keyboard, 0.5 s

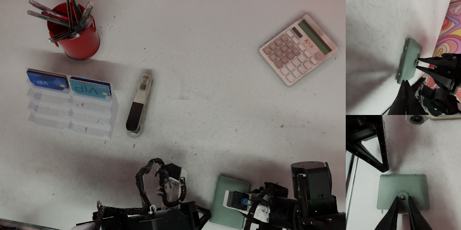R 137 786 -8, -62 77 14, 24 2 97, 21. L 59 778 -29, 74 66 15, 65 -75 12, 0. Camera 817, -1 97 24, 100 1 0

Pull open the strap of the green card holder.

R> x21 L> d1 f2 w1
